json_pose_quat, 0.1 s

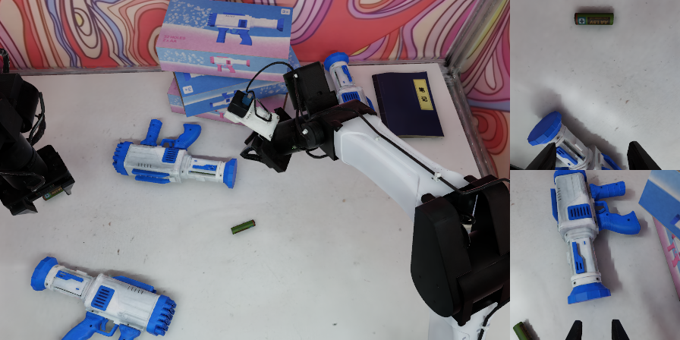R 441 -27 126, 24 67 -71, 93 -37 -3, 22. L 340 320 135, 0 4 -100, 60 -80 -3, 56. Camera 20 -17 795, 49 -3 -87, -3 -100 2
{"right": {"position": [0.441, -0.027, 0.126], "rotation": [0.228, -0.767, -0.515, -0.306], "gripper": 0.022}, "left": {"position": [0.340, 0.320, 0.135], "rotation": [0.019, -0.949, -0.314, -0.008], "gripper": 0.056}}

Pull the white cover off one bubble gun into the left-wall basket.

{"right": {"position": [0.412, -0.009, 0.139], "rotation": [0.211, -0.768, -0.512, -0.323]}, "left": {"position": [0.307, 0.313, 0.134], "rotation": [0.011, -0.926, -0.377, 0.022]}}
